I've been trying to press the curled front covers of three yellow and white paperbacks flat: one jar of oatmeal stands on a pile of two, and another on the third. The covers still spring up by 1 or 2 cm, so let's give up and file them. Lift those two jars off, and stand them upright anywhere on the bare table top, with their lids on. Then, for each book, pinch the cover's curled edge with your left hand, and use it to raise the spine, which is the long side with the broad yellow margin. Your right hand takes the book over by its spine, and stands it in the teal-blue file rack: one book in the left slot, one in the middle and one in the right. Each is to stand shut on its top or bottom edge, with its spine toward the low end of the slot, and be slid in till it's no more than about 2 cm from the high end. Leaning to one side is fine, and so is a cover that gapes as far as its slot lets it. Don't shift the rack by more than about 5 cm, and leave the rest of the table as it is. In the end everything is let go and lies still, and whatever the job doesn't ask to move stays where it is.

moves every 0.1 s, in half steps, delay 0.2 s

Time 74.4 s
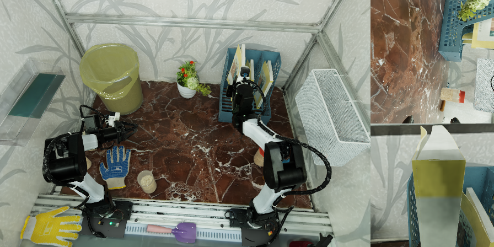C557 R560666418514506599599500486017 L445709377585528544526404511028

R503540542508498499490
R501542538510500501490
R502538536510500501490
R504548536508500501490
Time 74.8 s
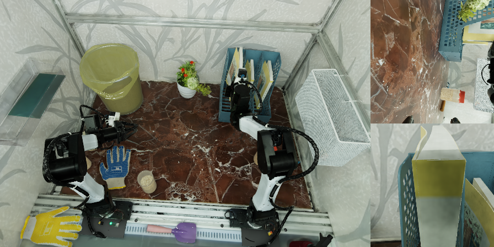C557 R561676426513507599599500487017 L445709377585528544526404511028

R506550532506500500490
R506546532506500500490
R505532522506500500490
R503524514
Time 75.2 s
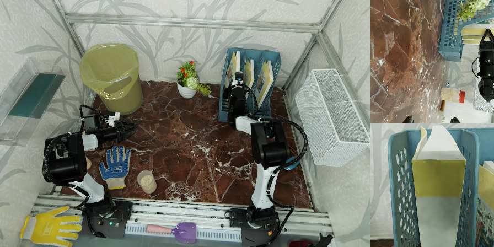C557 R561686432513507599599500487017 L445709377585528544526404511028

R503518508506500500490
R504516506
R504516506504500500490
R504514504
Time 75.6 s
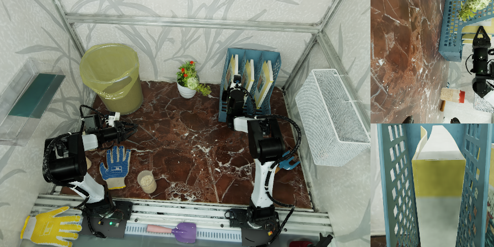C557 R561692434513507599599500487017 L445709377585528544526404511028

R504514502
R506512502502500500490
R506516500
R506520500500500500490
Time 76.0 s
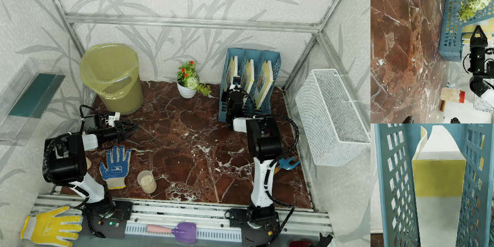C557 R561695435513507599599500487017 L445709377585528544526404511028

R504520500
R504516498
R504512498
R504506498
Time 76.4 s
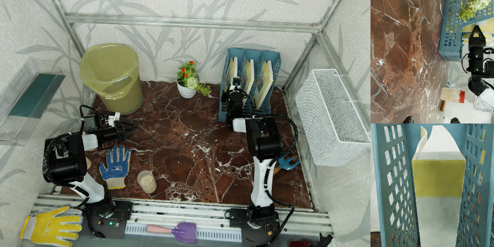C557 R561697435513508599599499487017 L445709377585528544526404511028

R504506498
R504508498
R504508498
R504510498
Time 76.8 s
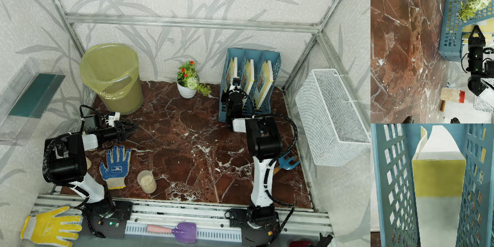C557 R561697435513507599599500487017 L445709377585528544526404511028

R502510496
R502510496
R502510496
R502508498
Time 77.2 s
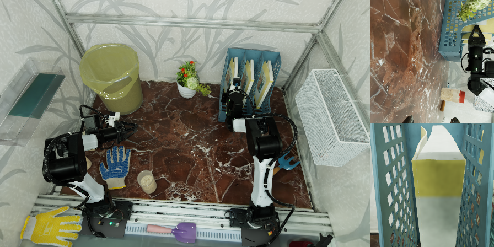C557 R561697435513506599599500487017 L445709377585528544526404511028

R500508498
R500506498
R498504498
hold
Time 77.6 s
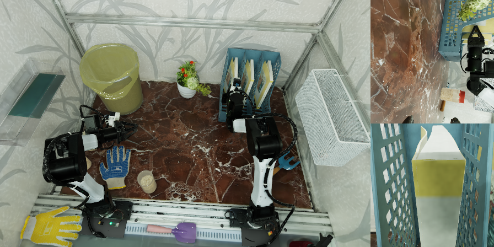C557 R562697435513506599599500487017 L445709377585528544526404511028

hold
R498502500498500500520
R498502500498500500520
R498502500496500500517
R498514500492500499500
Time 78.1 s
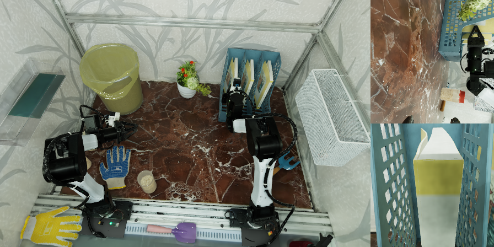C557 R562696435513505599599500487027 L445709377585528544526404511028

R500518500490500499500
R500518500490500499500
R501502486488500499500
R498482472488502499500
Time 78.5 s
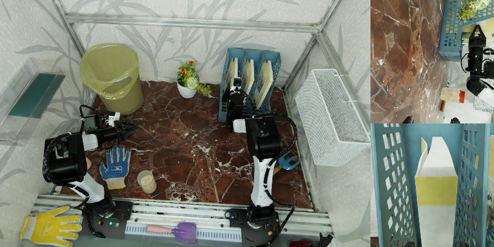C557 R562696435513504599599500487036 L445709377585528544526404511028

R496448446492502499500
R497418428
R490404410
R484408405502500502500
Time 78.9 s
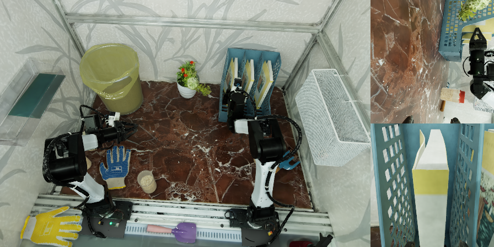C557 R562694430513510599599499487036 L445709377585528544526404511028

R488448433
R496484464
R501516490492504499500
R502532494490504499500
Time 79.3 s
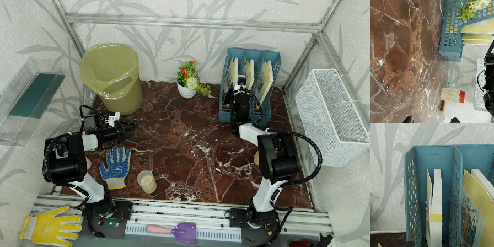C557 R560676418512505599599500488036 L445709377585528544526404511028

R502526494492504499500
R500522494494502500500
R500518496
R498510498
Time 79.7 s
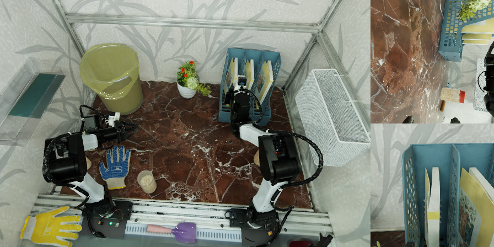C557 R561678418513507599599499487036 L445709377585528544526404511028

hold
hold
hold
hold
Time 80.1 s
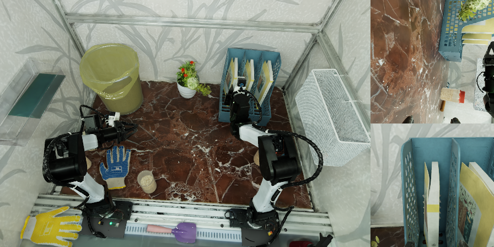C557 R560679417514508599599499486036 L445709377585528544526404511028

hold
hold
hold
hold
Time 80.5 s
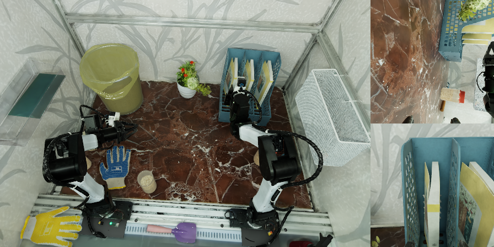C557 R560679417514508599599499486036 L445709377585528544526404511028

hold
hold
hold
hold
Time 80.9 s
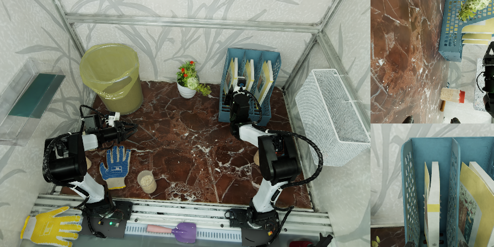C557 R560679417514508599599499486036 L445709377585528544526404511028

hold
hold
hold
hold
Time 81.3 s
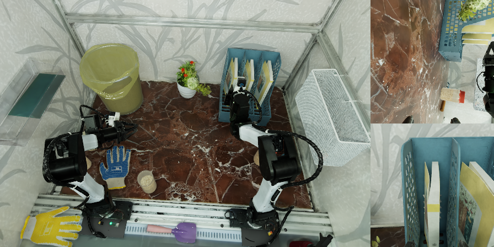C557 R560679417514508599599499486036 L445709377585528544526404511028

done
